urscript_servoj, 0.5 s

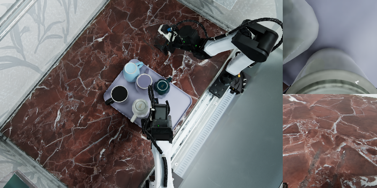R joints 5 89 22 40 -1 -6, 379 -277 66, 88 7 -47, 13 -99 9, 94. L joints -55 79 48 -44 -2 -8, 160 81 69, 17 -19 -97, -74 -67 0, 84. Camera 167 168 1040, 12 -16 -98, -81 -58 -1
servoj([0.0815, 1.5607, 0.3772, 0.7000, -0.0110, -0.1065]) # right
rq_move(0) # right
servoj([-0.9521, 1.3813, 0.8435, -0.7651, -0.0299, -0.1343]) # left
rq_move(27) # left

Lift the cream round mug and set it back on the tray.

servoj([-0.9561, 1.3887, 0.8317, -0.7488, -0.0308, -0.1382]) # left
rq_move(67) # left
